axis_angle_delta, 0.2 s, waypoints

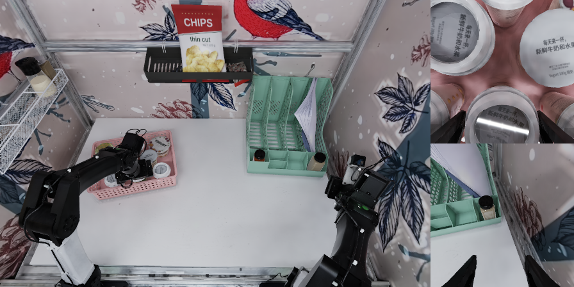R 301 -478 187, 77 -24 -59, -30 -95 0, 54. L 397 244 64, 33 10 -94, 27 -96 -1, 80. Camera -110 -65 877, 64 0 -77, 1 -100 0

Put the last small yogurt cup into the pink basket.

right rotation: 0.95 0.32 0.04 0.1; gripper: 5.4
left position: 0.1 -0.1 0.4; rotation: 0.00 -1.00 -0.01 0.3; gripper: 8.5
